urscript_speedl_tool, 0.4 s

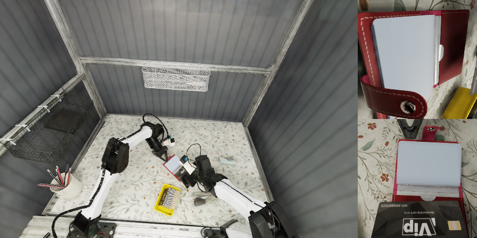R 61 767 348, -51 72 48, 66 -3 75, 85. L -54 799 438, 54 71 -45, 49 -70 -52, 0. Camera 843, 2 71 70, 100 -3 0

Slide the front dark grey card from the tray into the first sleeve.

speedl(in_tool([-0.036, 0.021, 0.038, -0.05, 0.19, 0.09]), a=5) # right
rq_move(36) # right
speedl(in_tool([0.000, -0.002, -0.003, 0.01, 0.01, 0.00]), a=5) # left
rq_move(255) # left
